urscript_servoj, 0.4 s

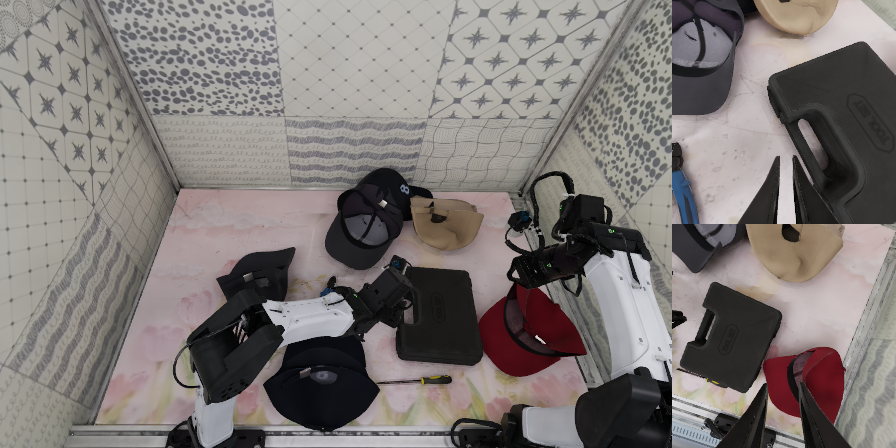R joints -12 79 80 -72 -12 -31, 295 -336 216, 35 13 -93, 34 -94 0, 33. L joints -56 108 69 -11 -13 -21, 300 -74 79, 53 -40 -75, -53 -85 8, 14. Camera -109 69 884, 63 -1 -78, 0 -100 1
servoj([-0.2119, 1.3815, 1.4034, -1.2538, -0.2010, -0.5347]) # right
rq_move(164) # right
servoj([-0.9760, 1.8873, 1.2059, -0.1888, -0.2321, -0.3614]) # left
rq_move(216) # left

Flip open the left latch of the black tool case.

servoj([0.0041, 1.4810, 1.4105, -1.1613, -0.0901, -0.2603]) # right
rq_move(182) # right
servoj([-0.9009, 1.8045, 1.0305, 0.0123, -0.0114, -0.0530]) # left
rq_move(236) # left
